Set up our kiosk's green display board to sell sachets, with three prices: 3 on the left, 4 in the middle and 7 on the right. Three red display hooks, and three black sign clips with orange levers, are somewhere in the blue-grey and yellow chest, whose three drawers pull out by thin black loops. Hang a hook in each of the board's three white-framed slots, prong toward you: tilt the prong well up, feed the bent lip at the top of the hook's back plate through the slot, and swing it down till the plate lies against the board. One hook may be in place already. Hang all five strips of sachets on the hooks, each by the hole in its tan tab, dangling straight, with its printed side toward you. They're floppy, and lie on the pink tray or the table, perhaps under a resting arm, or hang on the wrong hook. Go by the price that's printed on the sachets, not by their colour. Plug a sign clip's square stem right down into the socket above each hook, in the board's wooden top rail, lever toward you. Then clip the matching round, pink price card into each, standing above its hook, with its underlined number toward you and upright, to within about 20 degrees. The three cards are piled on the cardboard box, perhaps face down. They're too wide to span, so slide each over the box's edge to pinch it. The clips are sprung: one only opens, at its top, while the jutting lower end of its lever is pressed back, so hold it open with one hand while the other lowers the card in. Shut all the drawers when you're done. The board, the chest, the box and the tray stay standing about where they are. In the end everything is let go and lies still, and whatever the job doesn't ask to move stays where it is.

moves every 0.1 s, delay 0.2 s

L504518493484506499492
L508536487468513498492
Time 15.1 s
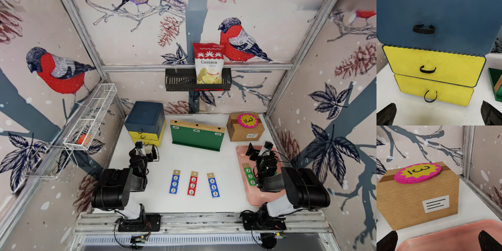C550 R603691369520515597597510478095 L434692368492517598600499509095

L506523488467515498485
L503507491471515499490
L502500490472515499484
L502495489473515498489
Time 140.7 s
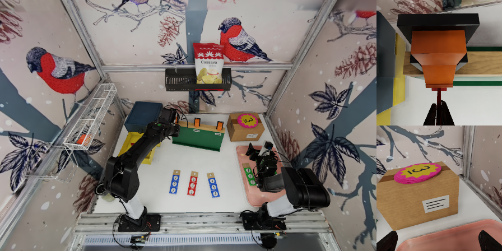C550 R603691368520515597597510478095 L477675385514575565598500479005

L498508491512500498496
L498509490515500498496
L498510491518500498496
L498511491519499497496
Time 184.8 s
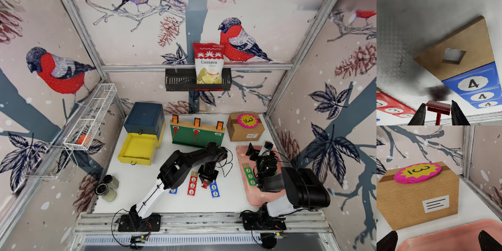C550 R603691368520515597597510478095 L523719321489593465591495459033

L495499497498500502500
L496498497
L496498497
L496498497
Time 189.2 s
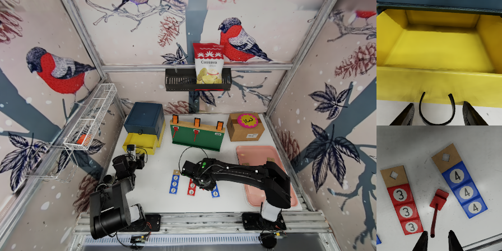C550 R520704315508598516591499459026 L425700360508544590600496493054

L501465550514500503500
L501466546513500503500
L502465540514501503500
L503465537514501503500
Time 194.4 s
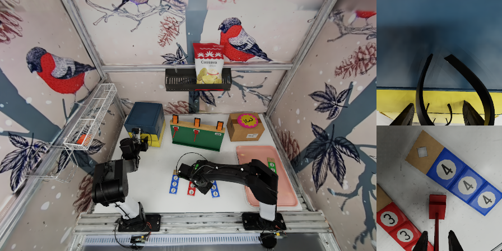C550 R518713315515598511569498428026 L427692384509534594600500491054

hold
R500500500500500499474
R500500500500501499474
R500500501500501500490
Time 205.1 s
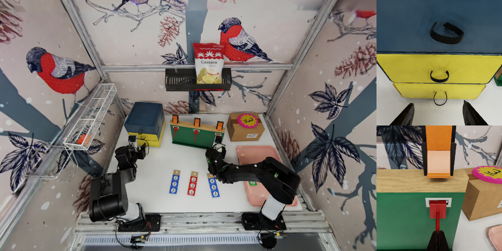C550 R540683371522517596597500478004 L426692372509534594600500490054

R499502496
R499502497
R499502498
R499502498
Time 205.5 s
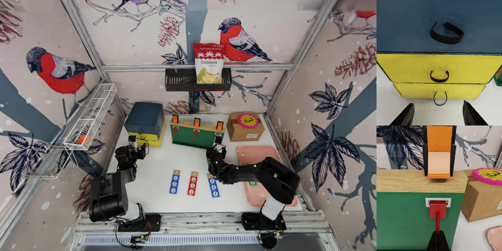C550 R540683371522515596598499478004 L426692372509534594600500490054

R499502498
R499502498
R499502498500500500530 L508526479482494500500
R499502498499500500530 L517551457464489500500
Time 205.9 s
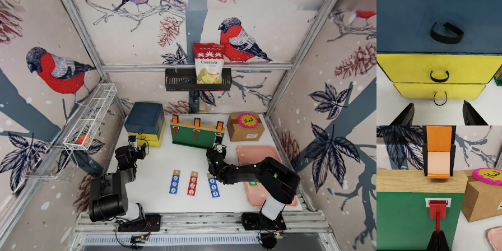C550 R541683371521515597598499478004 L426692372509534594600500490054

R503506482497503498522 L532551442457488502500
R509510467494506495500 L537541436458487504500
R511513456489503493500 L542531436461488505500
R513509453486501493500 L543521440464489506500
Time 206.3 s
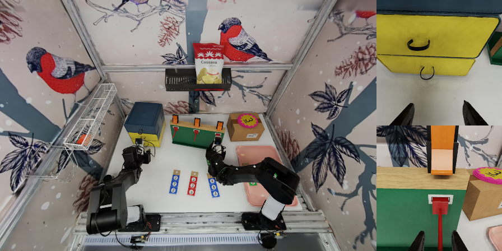C550 R539684368521516596598498479033 L435700363506556583600500493054

R522508459480498496512 L548512447466491505500
R530514464473496497512 L552507450468492504500
R536520463465492497519 L557509455465494504500
R536525460459488496512 L561513457462495505500
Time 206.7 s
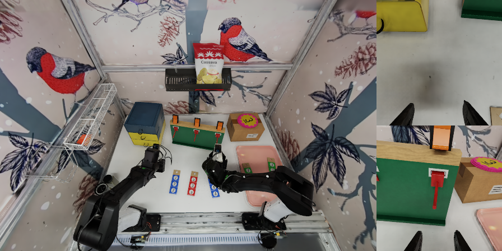C550 R541686354517530594598491485045 L460705346505582557599501490054

R539529460453484498507 L562513462460496506500
R539530461450480500500 L565510464460498506500
R541529468452478502500 L561507469464499506500
R539526471455476504500 L557506473468500505500
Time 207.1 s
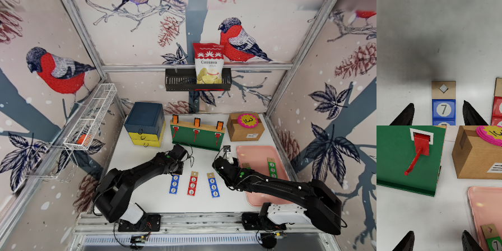C550 R553691345507563578599489499057 L485709339503597525599501484054

R542527483459478504500 L547505485478501504500
R544527493463481504500 L540504496487501502500
R543531504468486503500 L520501497492500503500
R542536511471491501500 L505499494494499503500
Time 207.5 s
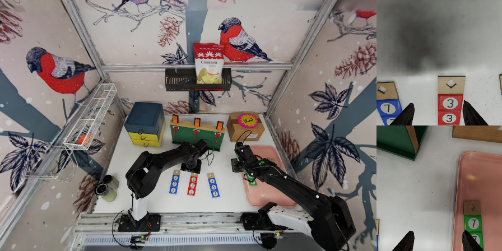C550 R570698343500586551599494510057 L505711338503600506598498480054

R534531512477497501500 L495498491495498504500
R530524513483502501500 L493498491495498504500
R517509507490502502500 L494498493496498503500
R507500501495501502500 L495498493496498503500
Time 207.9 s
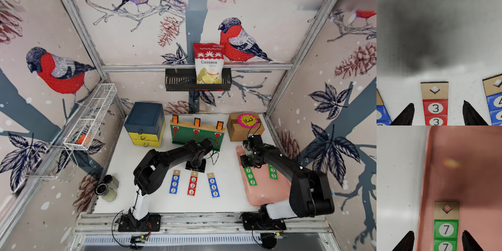C550 R586711348501597523599496512057 L510712339503600504598497479054

R500495497497499502500 L495498495497498503500
R498495496498499502500 L497499496498499502500
R498495496498500502500 L498500497
R498495496498500503500 L498502498
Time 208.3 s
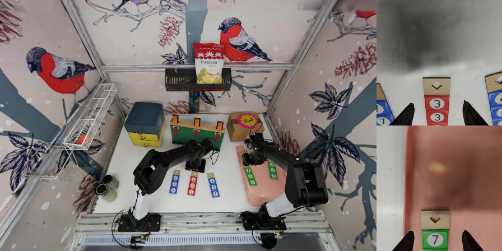C550 R589713350502598519599496510057 L509711338502600501598499481054

R499495496498500502500
R499496497
R500497498
R500498499
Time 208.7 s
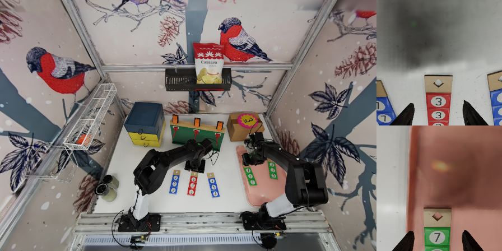C550 R589713350500598518599498511057 L508711337501600500598499481054

hold
R501498501
R501498501
R501498501
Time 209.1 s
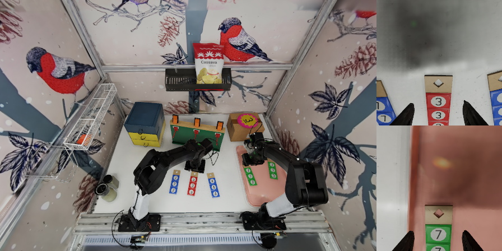C550 R588713349499599517599499511057 L508711337501600500598500481054

hold
hold
hold
hold
L503509503501500499500
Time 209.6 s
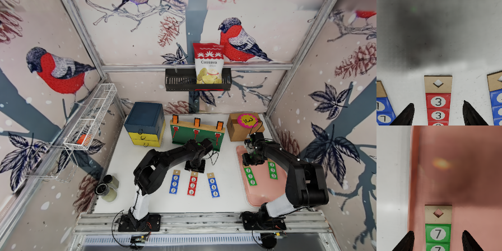C550 R588712349499598517599499511057 L508711337501600500598499481054

L506515506503500497500
L507516507503500497500
L505515505502500498500
L504512505
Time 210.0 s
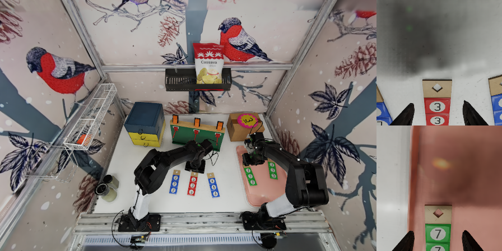C550 R588712349499598517599499511057 L508714337501600501598499481054

L502511503
L501509502
L500508501500500500500
L499507500
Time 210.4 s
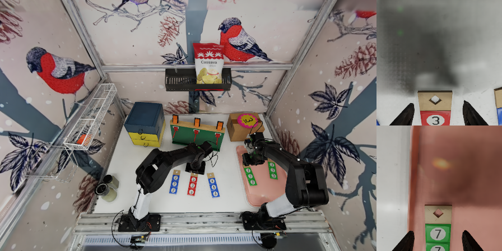C550 R588712349499598517599499511057 L509718338502600502598498481054

L497507498499500501500
L496507497498500502500
L497506498
L498504499
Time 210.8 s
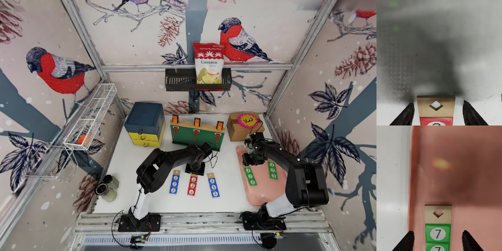C550 R588712349499598517599499511057 L508721337502600501598499481054

L498501500
L498501500
L498501500
L498501500
L498501500
L498501500
L498501500
L498501500500500501482
L498501500500500501482
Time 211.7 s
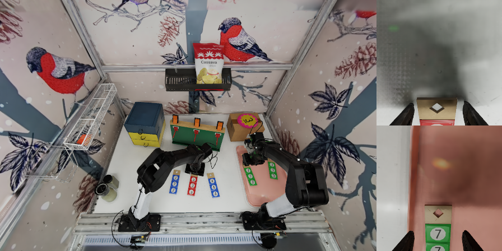C550 R589712349499598517599499511057 L508722337501600501598499481054

L498501500499500501490
L498501500499500500495
L499501500500500500495
L499501499500500501495
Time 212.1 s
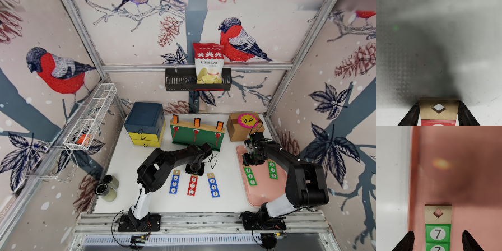C550 R589712349499598517599499511057 L508722337501600501598499481042

L499501499500500500505
L498501500
L499501499
hold
L499501499
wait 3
L496485502509498501500
L492468505519496502500
L489446503528495501500
L492426503534495498500
L503409510540497491500
L508404515543499487500
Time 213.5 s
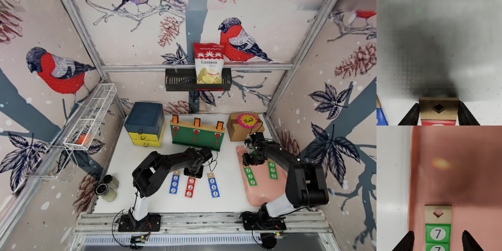C550 R589712349499598517599499511057 L505717334497599512598506481042

L506410526546501484500
L501417534549503481500
L489431544549503482500
L480438550548504482500
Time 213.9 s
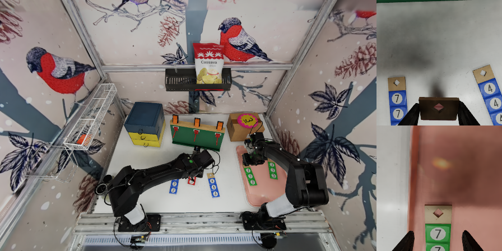C550 R589712349499598517599499511057 L506693334509588547598502478042

L476444551546503483500
L475445548544503483500
L480443542543503483500
L482440538542504482500
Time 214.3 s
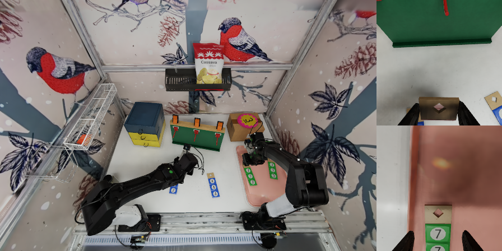C550 R589712349499599517599499511057 L495688343519564574597501474042

L484438534542505482500
L484436530541506483500
L484435527541505483500
L484434526541505484500
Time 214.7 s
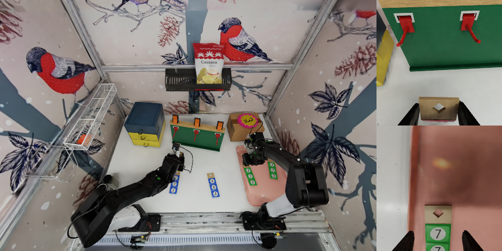C550 R589712349499599517599499511057 L484687352524541588596501474042

L484453529533502489500
L483470531525500493500
L491480532515498496500
L497485532508497497500
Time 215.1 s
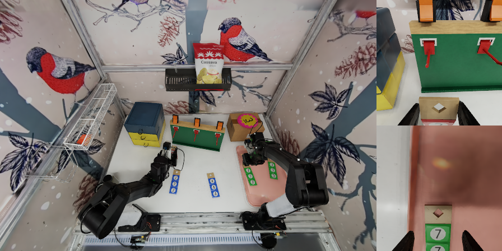C550 R589712349499599517599499511057 L476685361525520595597500475042

L503474524508499496500
L504465519511499495500
L503468511510500496500
L503471508509500496500
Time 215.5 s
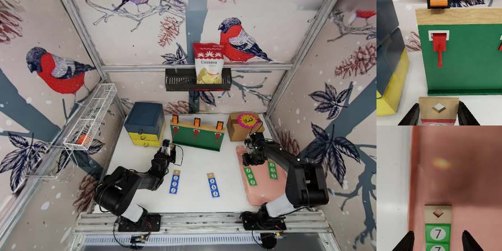C550 R589712349499599517599499511057 L473690368521521595598501478042

L503471508509500496500
L503471508509500496500
L502473507509500496500
L501478505507500497500
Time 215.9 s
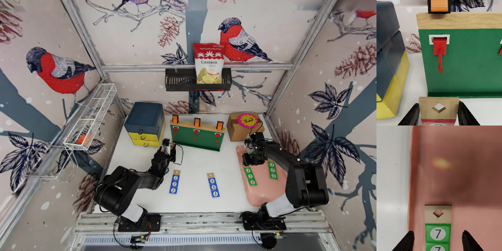C550 R589712349499599517599499511057 L474688369521520596598501478042

L500483502506500498500
L500488501504500498500
L500492500
L500497500
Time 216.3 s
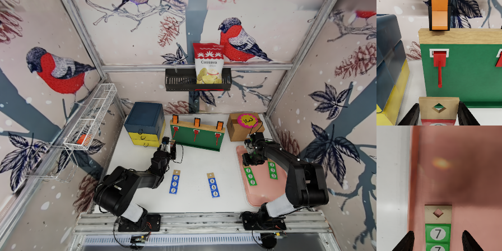C550 R589712349499599517599499511057 L474683370522513597598499478042

hold
hold
hold
hold
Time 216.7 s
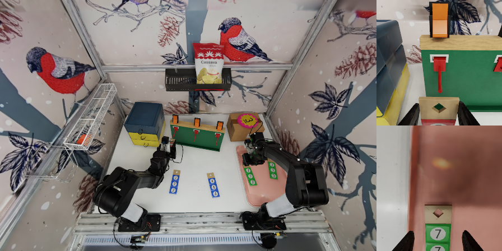C550 R589712349499599517599499511057 L474682370522512597598499478042

hold
L501501503
L502501506
L502502506
L502506506
L502511507497500502500
L503512509497500502500
L502511507497500502500
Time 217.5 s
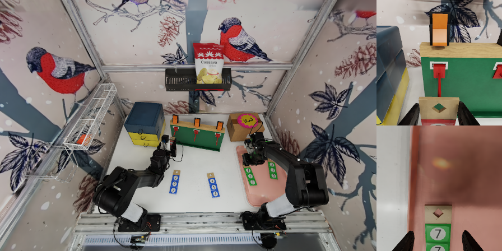C550 R589712349499599517599499511057 L474680372522509597598499478042

L502511504497500502500
L501511501497500502500
L501511501497500502500
L501512501497500502500
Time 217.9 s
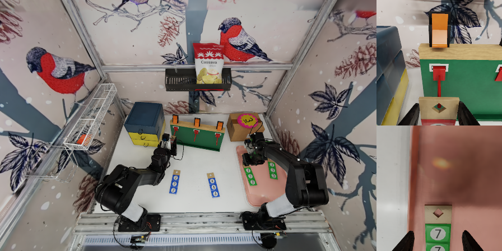C550 R589712349499599517599499511057 L475679374522509597598499478042

L501512501497500502500
L501511501497500501500
L500506500
L500502500
hold
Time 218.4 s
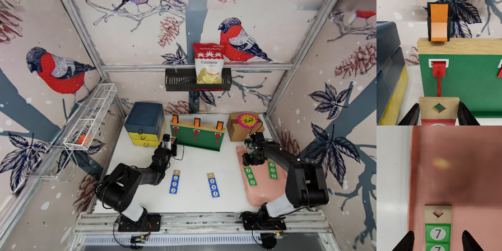C550 R589712349499599517599499511057 L475682374522512597598499478042

hold
L501502503
L501502505
L501502505
L501503505
L500504506499499501500
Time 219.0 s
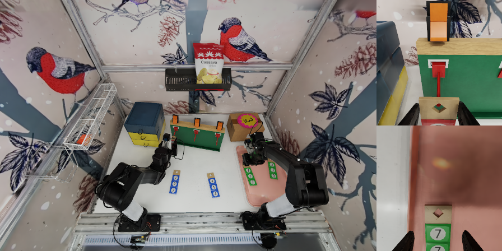C550 R589712349499599517599499511057 L476682375522512597598499478042

L500504506
L500504507
L500505507
L499505507
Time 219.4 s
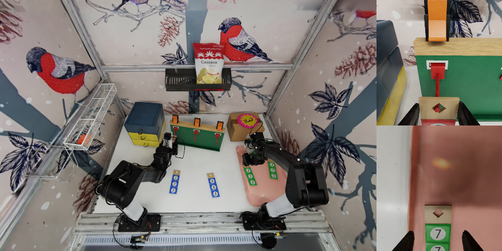C550 R589712349499599517599499511057 L476683377522512597598499478042

L499503508
L499500509
L500499510
L501500509500499500500
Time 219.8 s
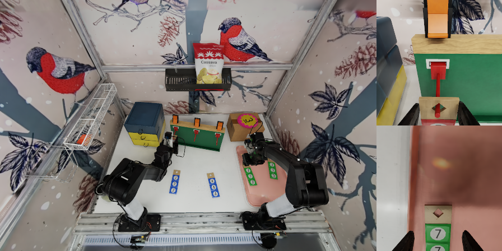C550 R589712349499599517599499511057 L476684379521513597598500479042

L501501506
L501502506
L501504507
L501505509
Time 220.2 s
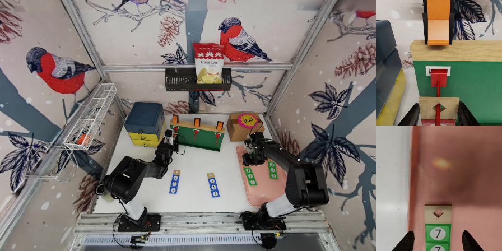C550 R589712349499599517599499511057 L477683382520512597598499479042

L500505509
L499504507
L499503507500499500500
L500503508
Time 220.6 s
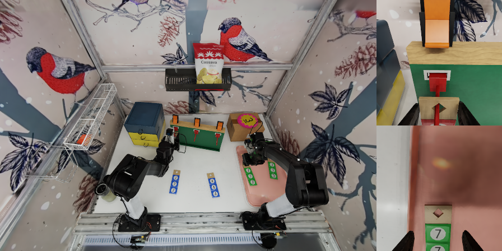C550 R589712349499599517599499511057 L478683385520512597598499480042

L501504509
L500502510
L500501508
L499501505
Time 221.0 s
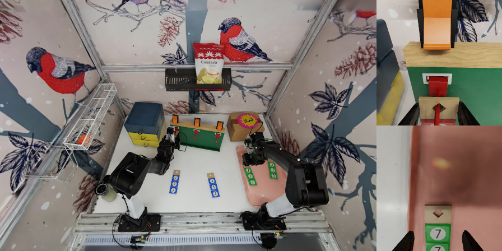C550 R589712349499599517599499511057 L478684387520512597598500480042

L499502502
L499503500
L499504500
L499504500
